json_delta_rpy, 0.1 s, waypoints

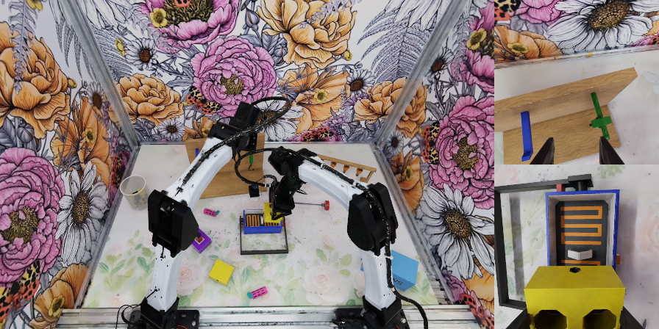R 324 -33 100, -13 30 -94, 99 3 -13, 62. L 505 75 262, 72 -5 -69, -11 -99 -4, 36. Camera -134 67 880, 65 -1 -76, -1 -100 0

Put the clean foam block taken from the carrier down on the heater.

{"right": {"position": {"x": -1.0, "y": 1.6, "z": -12.1}, "rotation": {"roll": -0.4, "pitch": -0.1, "yaw": 0.4}, "grip": 0.56}, "left": {"position": {"x": -0.1, "y": 0.1, "z": -0.3}, "rotation": {"roll": 0.0, "pitch": -0.1, "yaw": 0.2}}}
